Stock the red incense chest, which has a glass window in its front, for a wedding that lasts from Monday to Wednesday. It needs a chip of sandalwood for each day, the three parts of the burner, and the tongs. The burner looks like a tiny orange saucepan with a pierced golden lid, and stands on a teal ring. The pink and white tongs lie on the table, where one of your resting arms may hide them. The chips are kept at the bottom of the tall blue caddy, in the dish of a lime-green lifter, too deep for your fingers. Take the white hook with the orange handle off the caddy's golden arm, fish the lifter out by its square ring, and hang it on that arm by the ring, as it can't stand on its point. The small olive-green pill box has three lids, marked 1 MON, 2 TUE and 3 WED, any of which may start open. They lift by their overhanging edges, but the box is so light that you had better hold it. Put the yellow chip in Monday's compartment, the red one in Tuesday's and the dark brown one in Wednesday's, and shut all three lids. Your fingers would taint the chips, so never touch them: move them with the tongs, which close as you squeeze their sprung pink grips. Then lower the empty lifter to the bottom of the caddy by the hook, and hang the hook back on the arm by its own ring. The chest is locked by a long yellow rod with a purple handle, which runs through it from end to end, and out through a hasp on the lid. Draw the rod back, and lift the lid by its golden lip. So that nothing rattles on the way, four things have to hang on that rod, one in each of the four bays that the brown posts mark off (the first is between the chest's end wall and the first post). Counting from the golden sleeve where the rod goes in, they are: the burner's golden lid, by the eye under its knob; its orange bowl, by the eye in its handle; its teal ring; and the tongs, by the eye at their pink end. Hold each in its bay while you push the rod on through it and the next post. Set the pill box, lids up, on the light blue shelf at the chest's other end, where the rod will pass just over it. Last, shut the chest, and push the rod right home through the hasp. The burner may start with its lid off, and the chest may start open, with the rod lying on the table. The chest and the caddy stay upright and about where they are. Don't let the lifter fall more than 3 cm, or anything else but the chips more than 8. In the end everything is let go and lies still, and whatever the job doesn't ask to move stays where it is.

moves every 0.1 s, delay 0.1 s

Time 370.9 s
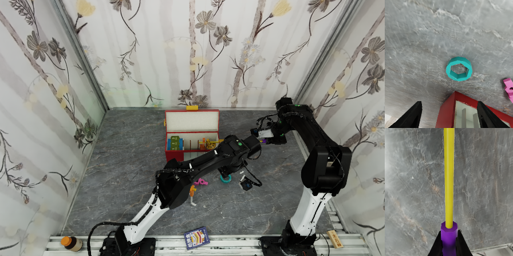C551 R592695386488598516495484599015 L546705353504597522412514454071

L491516503508505512500
L492514503507504511500
L493515501507504511500
L494516499506504511500
L494516499506504511500
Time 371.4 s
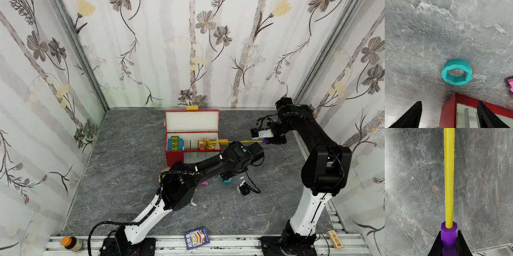C551 R592695386488598516495483599015 L546710354497596529409509460071

L493516499505504511500
L492515500505504511500
L492512500504503509500
L492508501504502508500
L492505501503502507500
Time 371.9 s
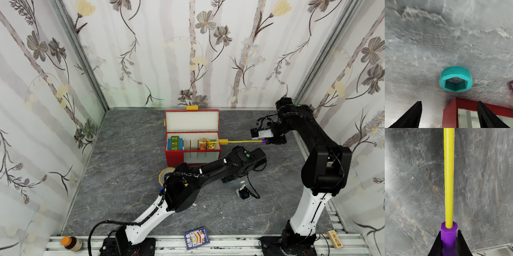C551 R592695386488598516495483599015 L547714353492594532407505464071

L492505501503501506500
L493506500503501506500
L493506500503501506500
L493506500502501505500
L494506499501501504500
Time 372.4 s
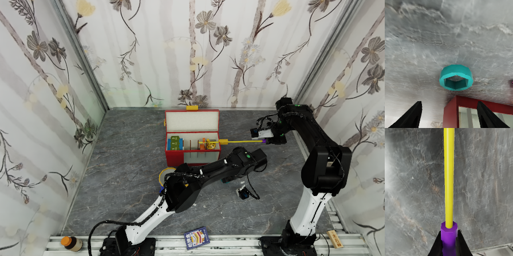C551 R592695386488598516495483599015 L546714353491593534407504465071

L495503500
hold
hold
hold
hold
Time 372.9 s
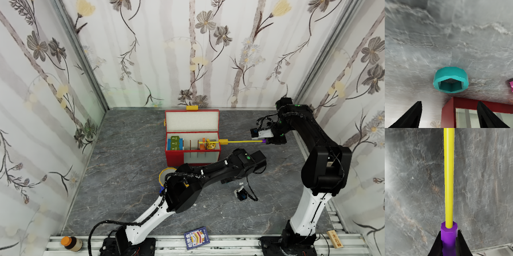C551 R592695386488598516495484599015 L545715353488593535406501465071

L500506498500499500500
L500512497500498501500
L500512497
L501512498
L501513499
L501512500
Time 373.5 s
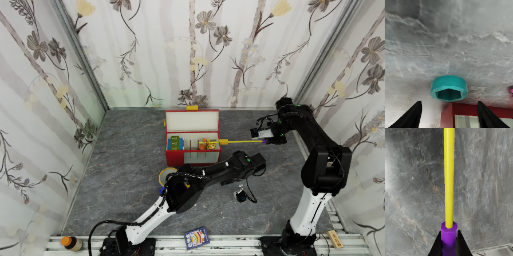C551 R592695386488598516495484599015 L544719352486593535406499466071

L501509500
L501509500
L501509500
L502509500
L502509500
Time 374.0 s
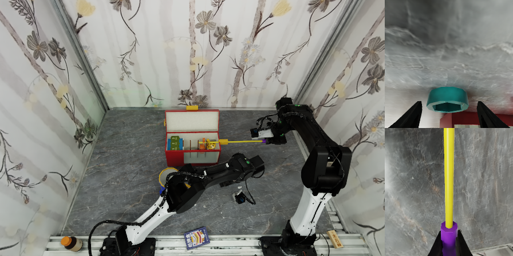C551 R592695386488598516495484599015 L544722352486593535406499465071

L501507500
L501505500
L501503500
L501502500
hold
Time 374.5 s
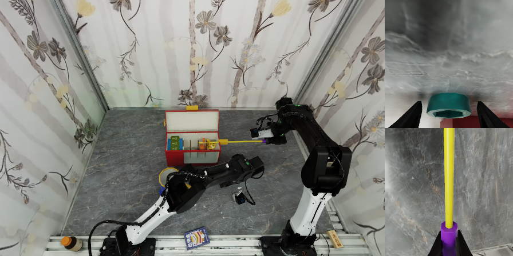C551 R592695386488598516495484599015 L544724352487593535406500465071

hold
L501501500500498500473
L501500500500498500473
L501499500500499500485
L501498500500499499495
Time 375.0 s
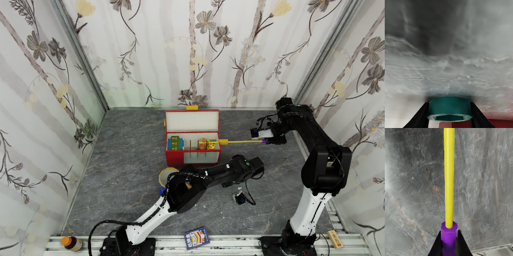C551 R592695386488598516495484599015 L544725352486593535407500464049

L501498500500500499495
L501498500499500500495
L501498500499500500505
L501498500
L500498499
L500498499
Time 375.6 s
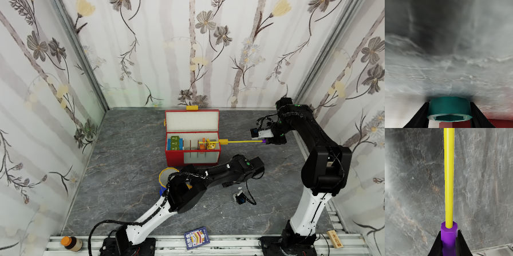C551 R592695386488598516495484599015 L545725353486593535407500463049

L500498499
hold
hold
hold
hold
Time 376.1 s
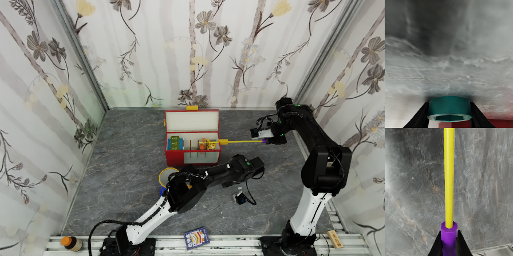C551 R592695386488598516495484599015 L544725352485593534407499463049

hold
L500487501
L500476501
L498467500498498495500
L495464498496496491500
L491465496492493487500
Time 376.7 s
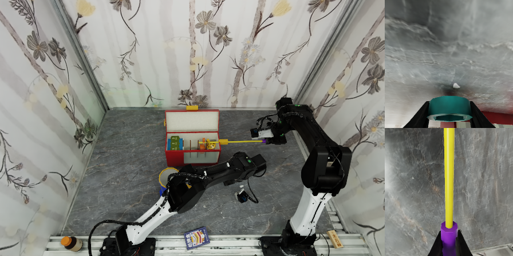C551 R592695386488598516495484599015 L546720352487593533407501463049

L489462497490491482500
L488464499489489479500
L490468498488488477500
L495471497488488476500
L500471496489489475500
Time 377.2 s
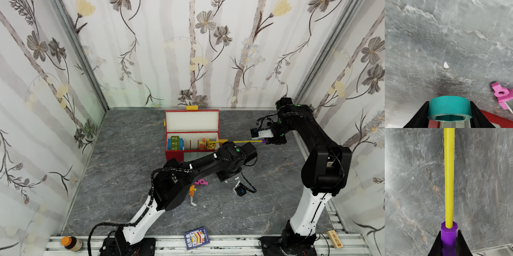C551 R592695386488598516495484599015 L540710351501598520413511452049

L501470497489489474500
L500468498489489473500
L499466501489489473500
L498465502489488473500
L498464503488489473500
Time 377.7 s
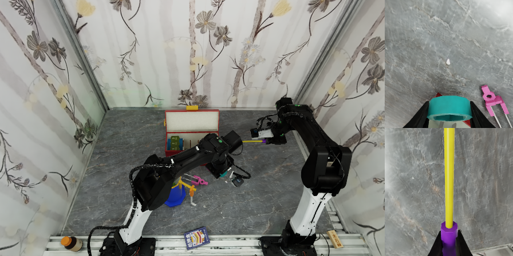C551 R592695386488598516495484599015 L536702350523597508426523436049

L497464503488489473500
L495462506488489473500
L493461508488489474500
L490458511488489474500
L489457512488489474500
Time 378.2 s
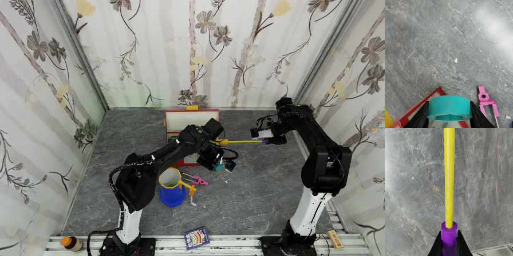C551 R592695386488598516495484599015 L531692354546589500446528421049

L486457512487489474500
L486456511487490474500
L486456511487490474500
L485455511487490474500
L484458514487490475500
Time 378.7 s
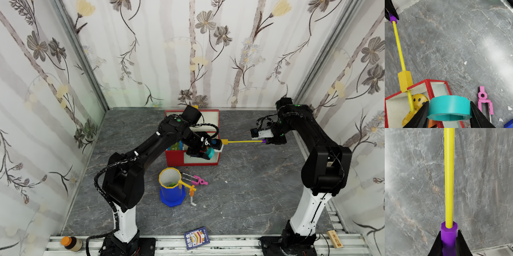C551 R592695386488598516495484599015 L522680361567575497469524408049

L482460517487489476500
L481470523488489480500
L481478528488489483500
L487483525491491486500
L490494525492493489500
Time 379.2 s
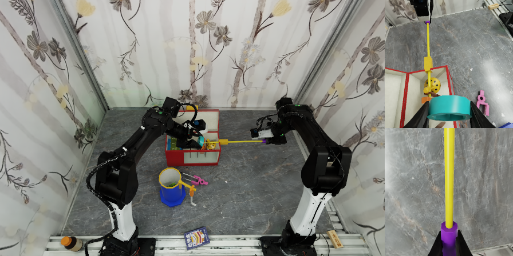C551 R592695386488598516495484599015 L512673371580560500491512401049

L492502522492494492500
L493503523494495493500
L494501522496496494500
L495498518498497494500
L497496513499498494500
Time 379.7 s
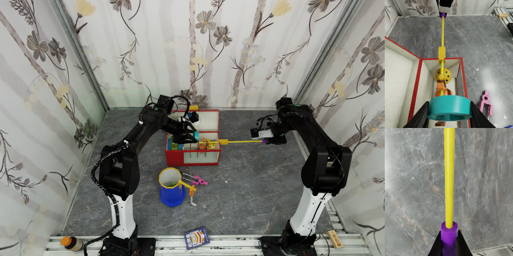C551 R592695386488598516495484599015 L508677379581558502502501400049

L498497508499499494500
L500499506501500494500
L501501505501501494500
L501503505502501495500
L501507504501501495500
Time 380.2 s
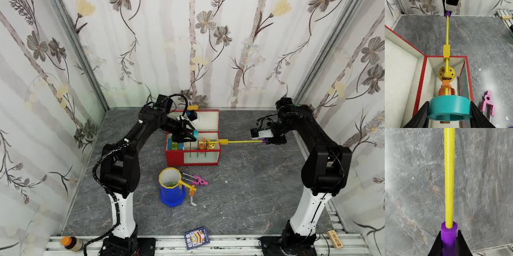C551 R592695386488598516495484599015 L507677381582557503504499400049

L500508503501501495500
L500507503500501495500
L500504503501501495500
L500502503501501495500
L500501502501501495500
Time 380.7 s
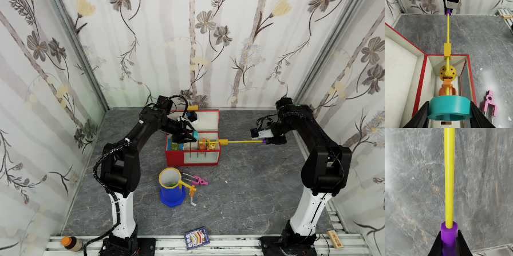C551 R592695386488598516495484599015 L507679381582557503504499400049

L500501501501501495500
L500501501500501496500
hold
L502498501
hold
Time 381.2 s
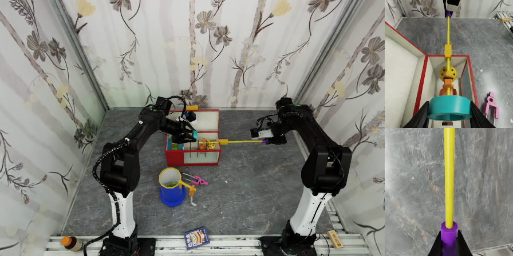C551 R592695386488598516495484599015 L507680382584554502503499400049

hold
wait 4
L500501501
L500504502
L501508502
L501511503501500501500
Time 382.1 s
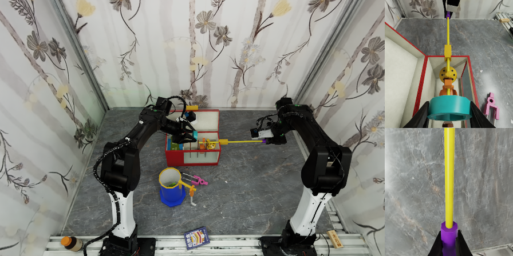C551 R592695386488598516495484599015 L507680382584554502503499400049

L500515502
L500519500
L500520500
L500518500
L500514501
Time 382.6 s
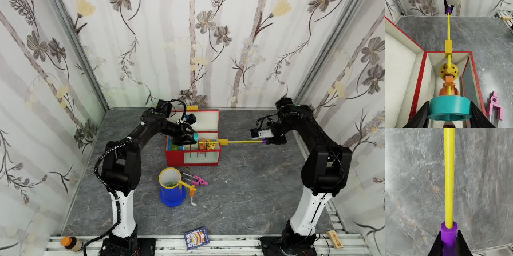C551 R592695386488598516495484599015 L507685382584553502503499400049

L500513500
L500511500
L500512500
L500513500
L500513500
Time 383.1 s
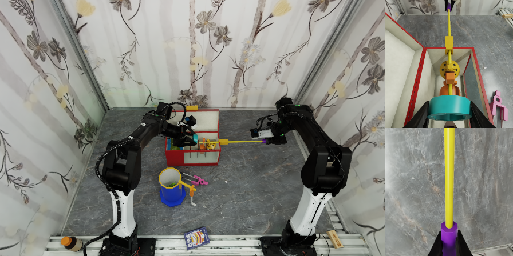C551 R592695386488598516495484599015 L507688383585553502503500400049

L499511499
L499508499
L499506499
L500506499
L499506499
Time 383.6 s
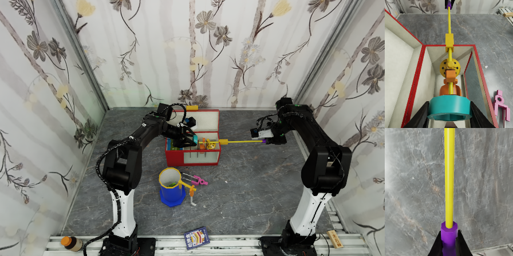C551 R592695386488598516495484599015 L507689383585553502503500400049

L499505499
L500503500
L500502500
hold
hold
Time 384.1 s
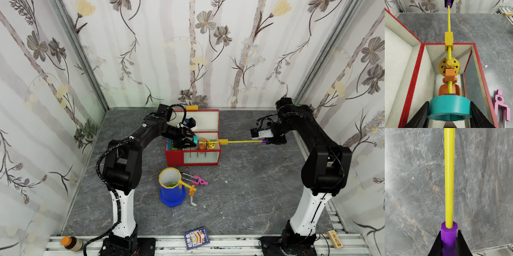C551 R592695386488598516495484599015 L507690383585553502503499400049

hold
hold
hold
hold
R496500500
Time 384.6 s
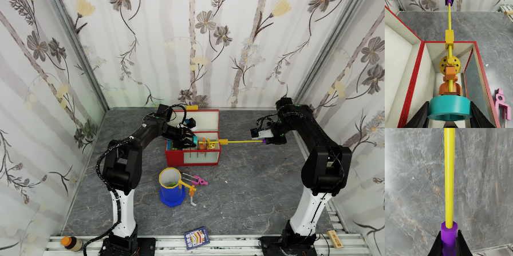C551 R592695386488598516495484599015 L507691383584554502503499400049

R492500500
R489500500
R485500500
R485500500
R485500500
R487500500501501501490
R487500500
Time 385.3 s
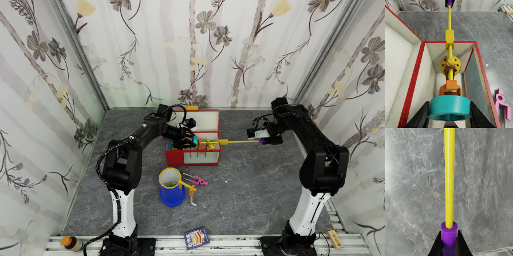C551 R588695386488598515495484599015 L507691383584554502503499400049

R489500500
R489500501
R488500500
R489500500
R491500501
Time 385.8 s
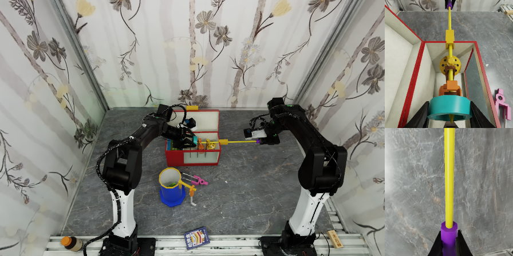C551 R585695385488598515495484599015 L507691383584554502503499400049

R494500501
R495500501
R495500501
R495500501
R496500501
R498500501
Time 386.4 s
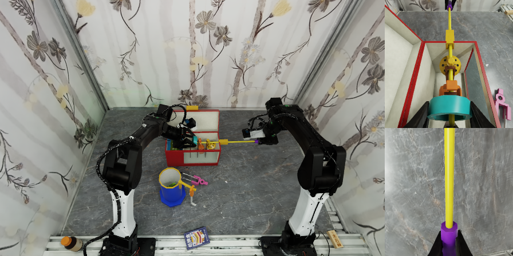C551 R583695385488598516495484599015 L507691383584554502503499400049

hold
hold
hold
L500499500500500499514
L500499500500500500509
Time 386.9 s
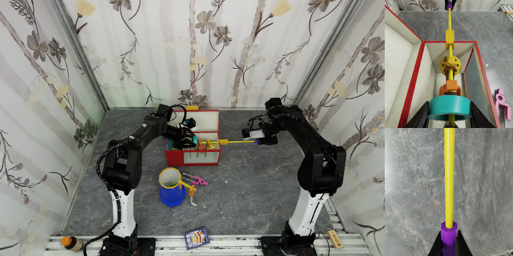C551 R583695385488598516495483598015 L507691383584554502503499400051

hold
hold
hold
hold
hold
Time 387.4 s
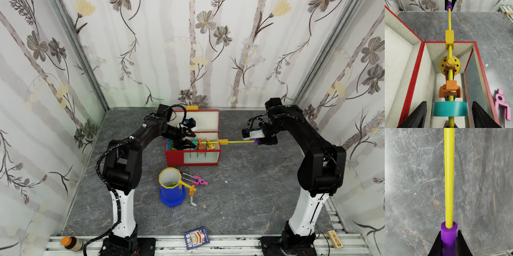C551 R583695385488598516495483598015 L507691383584554502503499400059

hold
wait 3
L500488500
L499476500
L504466493501500503500
L509458486503501506500
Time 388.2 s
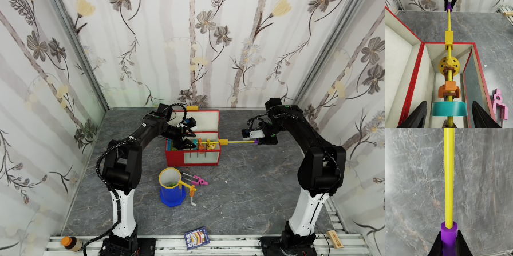C551 R583695385488598516495483598015 L507689383584555502503498400059

L514463473503502511493
L520468463503504514493
L520476462503504516500
L514486463503502520500
L508493465503501523500
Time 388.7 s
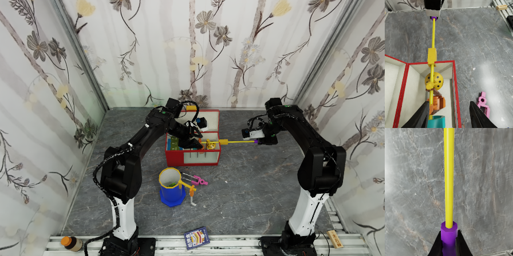C551 R583695385488598516495483598015 L515679372576565499497502400052

L502499466504501526495
L499501469505501527495
L495506473505501528495
L493510476506501528500
L492516481506501528491
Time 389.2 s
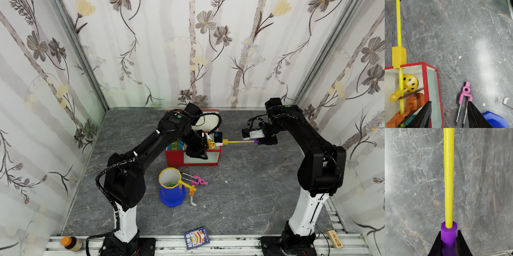C551 R583695385488598516495483598015 L519681358552585498489504401046

L493522485506502528492
L494528490507503528500
L495535494506503528500
L495541496506503529500
L495540497506503529500
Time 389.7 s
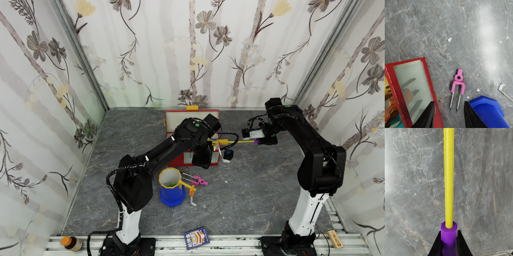C551 R583695385488598516495483598015 L520689351523597501480506402038

L496537497507504529500
L496535496508504528500
L494532496508504527500
L493529496507503525500
L493523499506502521500
